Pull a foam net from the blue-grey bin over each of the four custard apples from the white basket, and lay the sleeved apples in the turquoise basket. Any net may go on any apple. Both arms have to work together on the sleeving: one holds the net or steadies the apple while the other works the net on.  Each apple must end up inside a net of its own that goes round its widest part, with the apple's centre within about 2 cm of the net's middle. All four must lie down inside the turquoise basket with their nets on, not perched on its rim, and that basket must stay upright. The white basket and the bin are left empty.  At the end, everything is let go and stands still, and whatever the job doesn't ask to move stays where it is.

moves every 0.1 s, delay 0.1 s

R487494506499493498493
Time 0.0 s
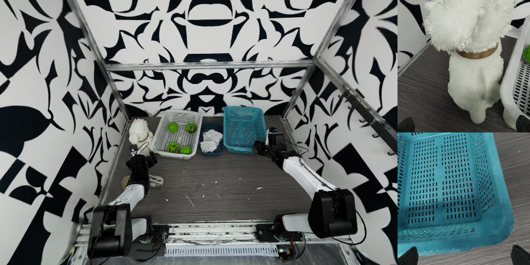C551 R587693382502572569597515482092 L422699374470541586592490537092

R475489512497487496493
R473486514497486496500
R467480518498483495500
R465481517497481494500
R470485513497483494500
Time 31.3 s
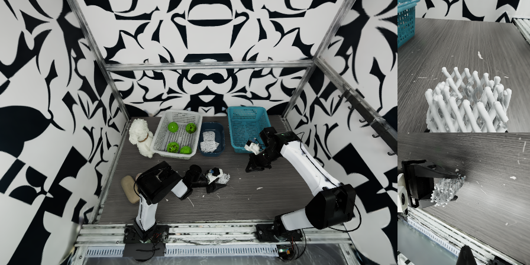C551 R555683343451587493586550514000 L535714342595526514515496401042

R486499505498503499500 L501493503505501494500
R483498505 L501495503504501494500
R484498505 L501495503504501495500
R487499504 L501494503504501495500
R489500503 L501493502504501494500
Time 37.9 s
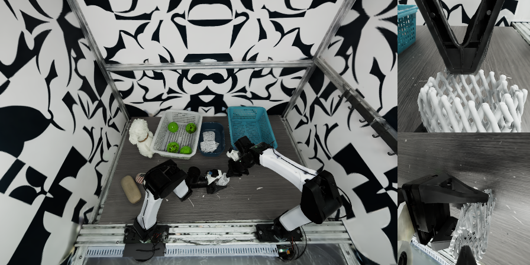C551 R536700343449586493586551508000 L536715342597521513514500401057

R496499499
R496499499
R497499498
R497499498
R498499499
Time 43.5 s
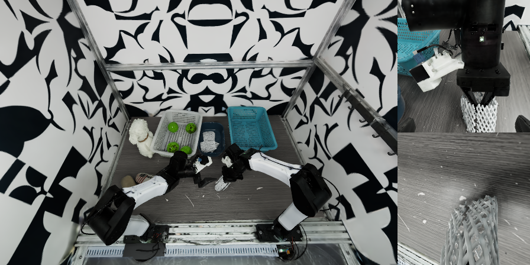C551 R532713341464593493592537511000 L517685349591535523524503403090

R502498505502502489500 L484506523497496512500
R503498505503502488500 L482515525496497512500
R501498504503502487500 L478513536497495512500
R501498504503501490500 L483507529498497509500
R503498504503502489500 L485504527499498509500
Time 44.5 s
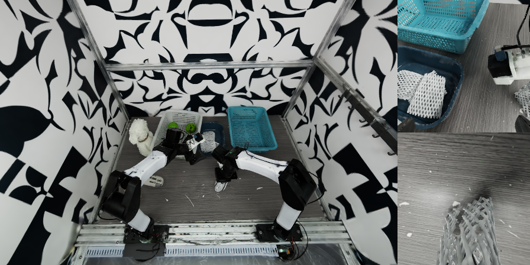C551 R531715342488599497598513512000 L505686374579552531533507406090

R500498503503501487500 L480505537498497511500
R501498503503501490500 L482506528498497509500
R503499503502502493500 L481508526498497509500
R505501504502502496500 L481508527497497510500
R504503504501502497500 L479506536498496511500
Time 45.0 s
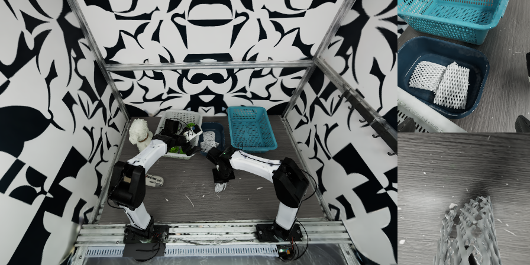C551 R530716342497600499599503512000 L498686390572560535536510407090

R502503504 L482506528498497509500
R502502503 L481508526497497509500
R502501503 L480509527497497510500
R502500503 L478507536497496511500
R502500503 L481508526497496509500
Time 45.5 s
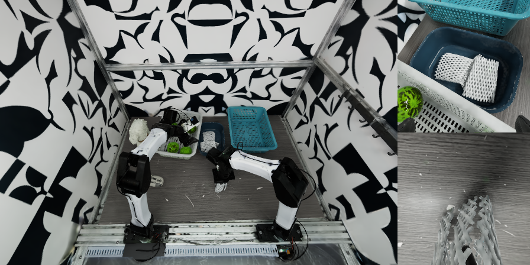C551 R530716342498600498599502512000 L492686404564566539540514409090

R502500503 L480509525496496509500
R501500503 L480510525496496510500
R501500503 L477508535496496510500
R500500502 L480510525496497509500
L479517522495496510500
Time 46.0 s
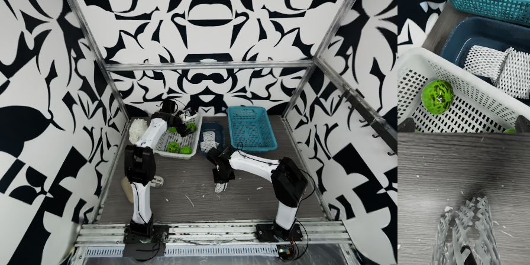C551 R531716342499600499599501511000 L486685418557570542543519411090

R500499501 L479523522494495512500
R500499501 L480524528495495512500
R499498501 L481523520495496510500
L484529508494496509500
L488530500494496509500
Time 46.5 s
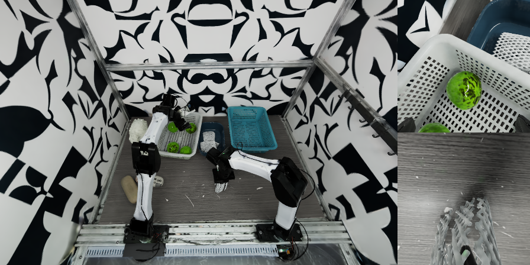C551 R530717342500600499599500511000 L481691427548576543545521413090

L492528500496497508500
L495530500496497507500
L496531500496498506500
L497528501497498505500
L498525502498499504500
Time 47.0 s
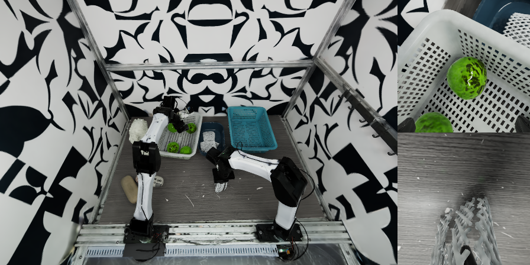C551 R530716343500600499599501511000 L478697428541580544547523415090

L499524501498499504500
L499523501498499504500
L500523501498499504500
L501520500498499503500
L502518499497500503500
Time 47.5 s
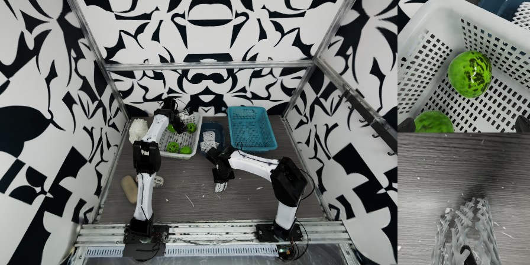C551 R530716343500600499599501511000 L477700429538581545548524416090

L502516498497500502500
L503514498497500502500
L503512498498500502500
L503512498498500502500
L503511498
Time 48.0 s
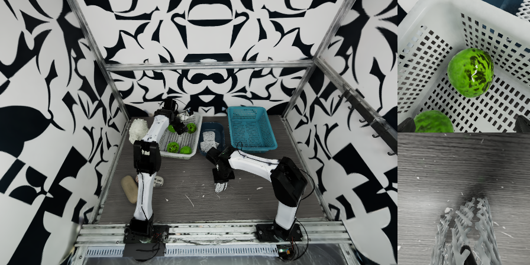C551 R530716343500600499599500511000 L477702429537582544548524416090

L502510498
L500507498
L499503499
hold
hold
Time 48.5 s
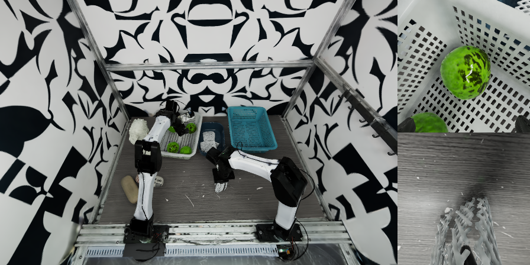C551 R530716343500600499599500511000 L477704428536583543547523415090

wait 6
R500500500500500500514 L504510505
R500500500500500500512 L508522509
R500500500500500500509 L511531513
L514536514
R502487500500499502500 L514530514
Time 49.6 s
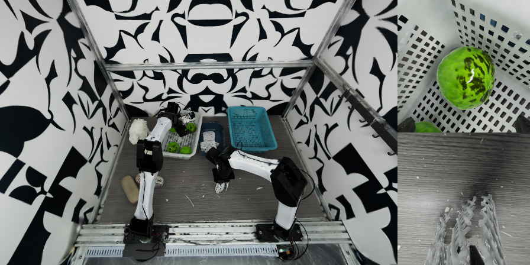C551 R530716342500600499599500511012 L480716430536584540547521414090

R503474500 L513519517
R511463501499499508500 L513509520504500499500
R520458502499498513500 L512507521504499499500
R521470499498498511500 L509504515503499499500
R524479496496496513500 L506502507
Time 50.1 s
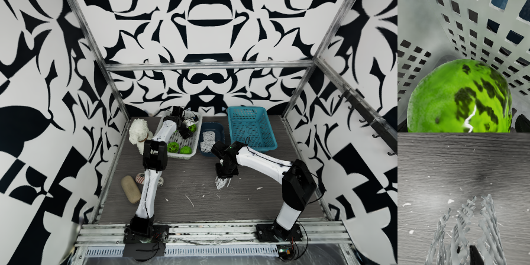C551 R535702346487599503599512508012 L484723436536583542547522415090

R526488492494494515500 L503498503
R530488492493493519500 L502496503
R532482496495494522500 L503496503
R516486494496492517500 L503496503
R512489492496491516500 L502496503
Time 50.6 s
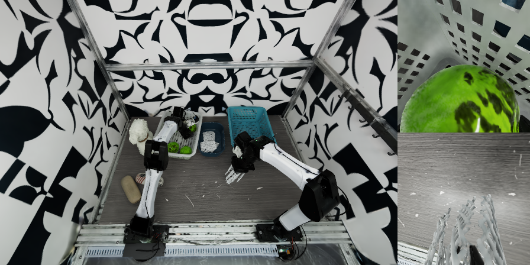C551 R548695348469595500595531506012 L484723436536583542547522415090

R509492490496491516500 L502496503
R513490492496493516500 L501499502
R509492492497494512500 L500501500
R504493491497493511500 L499502499
R503494492498493511500 L499502499
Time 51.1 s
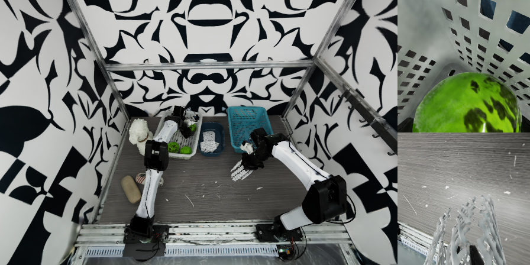C551 R553691347456590496589544509012 L484722437536582543548523415090

R504493494498494511500 L500502499
R505493496499496510500 L500502499
R502493495499495509500
R501492495499496509500
R502492496499496509500
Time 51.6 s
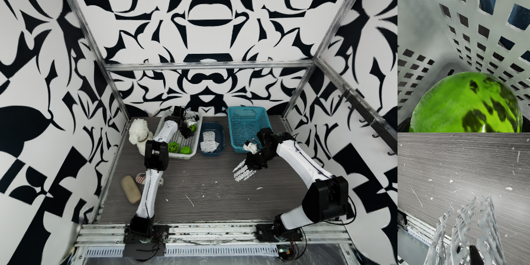C551 R557690347448585493585552509012 L484722437536583543548523415090

R502492498500496509500
R499493499500496507500
R496495498500497506500
R495497498500497505500
R495498498500498504500
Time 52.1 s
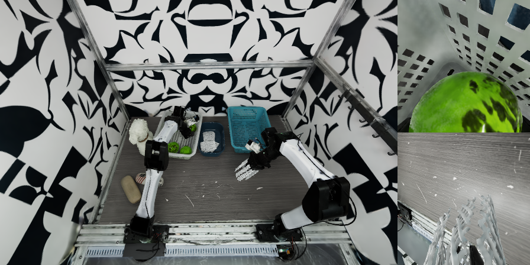C551 R558688347445583492583555510012 L484722437536583543548523415090

R496498498500498504500
R496499499500498504500
R497499499500498503500
R498500499
hold
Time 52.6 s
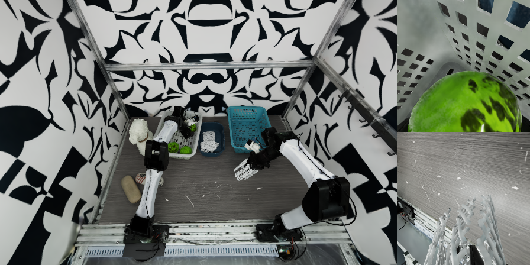C551 R557687346443582492581557512012 L484722437536583543548523415090

hold
hold
R501502500
R501502499
R501502500
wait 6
L500499500500500500468
L500499500500500500468
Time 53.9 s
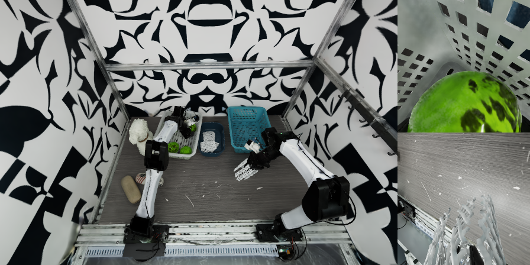C551 R557687346443581491581558512012 L484722437536583543548523415076

L500499500500500500483
L500499500500500500491
L500499500500500500491
L500499500500500500491
hold
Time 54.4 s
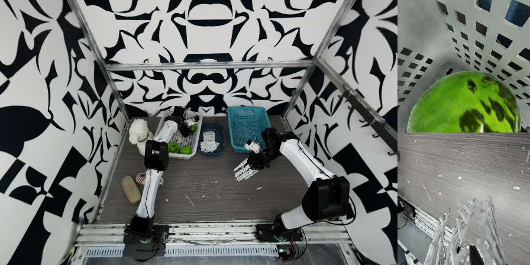C551 R557687346443581491581558512012 L484722436536583542548523415068

hold
L498485498502501499490
L495470495503501498490
L495470495503501498490
L495455494505502496490
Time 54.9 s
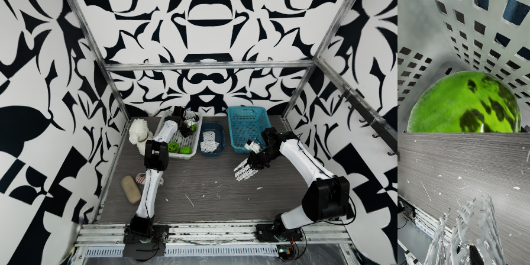C551 R557687346443581491581558512012 L484722436536583542548522415068

L498442496508503494490
L499436495509504493490
L498432496509505492490
L497433496507506491490
L496435495506506490490
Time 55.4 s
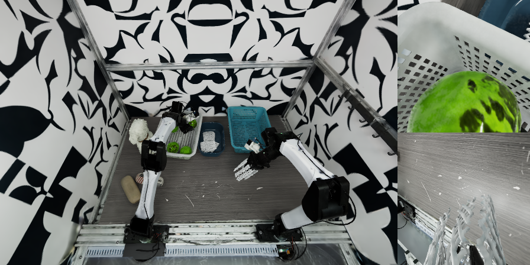C551 R557687346443581491581558512012 L485706435542578546546525415068

L496445496505505492490
L501453484502506492490
L507454474501508491490
L511450467501509489490
L515453460500508489490
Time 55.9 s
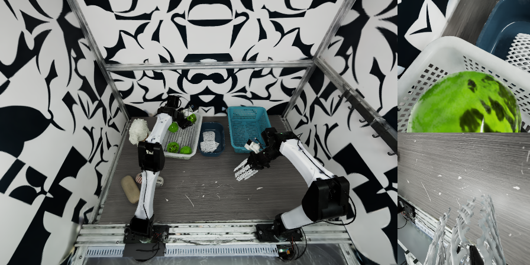C551 R557687346443582491581558512012 L486692430551574544544521413068

L519461456500508490490
L521472453499507491490
L519479466500506492490
L521480467501506491490
L521480466501505491490
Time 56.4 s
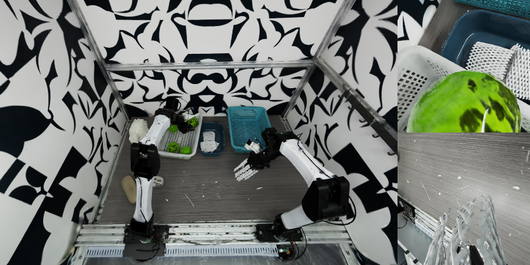C551 R557688346443582491581558512012 L491688417557573537540515409068

L521481458499505491490
L519476468501504491490
L520475468503504490490
L520478465504504490490
L521482457503505489490
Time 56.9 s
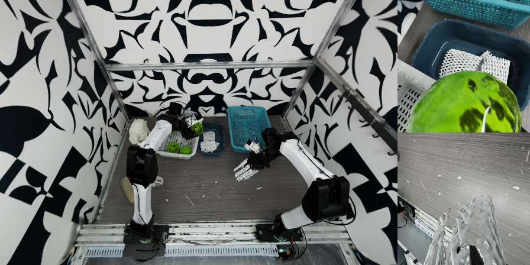C551 R557688346443582491581558512012 L497688403562572531537508408068

L519480467504504490490
L519479469505504489490
L519481468505504489490
L521485459504505489490
L518483468504505490490
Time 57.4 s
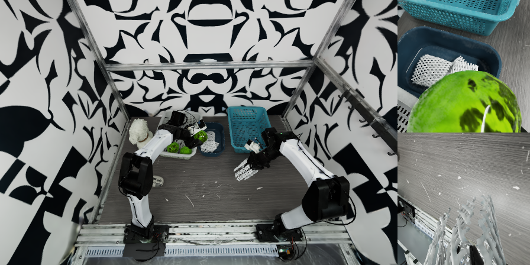C551 R557688346443582491581558512012 L504688387568568528533505406068

L518486469505504489490
L518492469505504488490
L518500462503504488490
L517494471504505489490
L517495474505504489490
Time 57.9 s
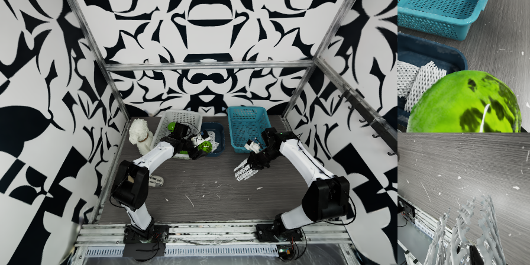C551 R557688346443582491581558512012 L510693374573563524530502405068

L516499475506504488490
L517508468505505488490
L515503475504505489490
L516500477505504489490
L516499477506504488490
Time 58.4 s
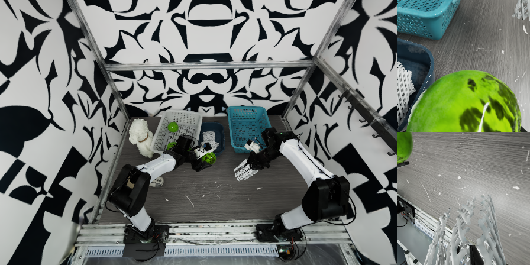C551 R557688346443582491581558512012 L515701364579558522527500404068

L518506469506505487490
L514502475505504489490
L515500477506504488490
L516501478506504487490
L517509471505504487490
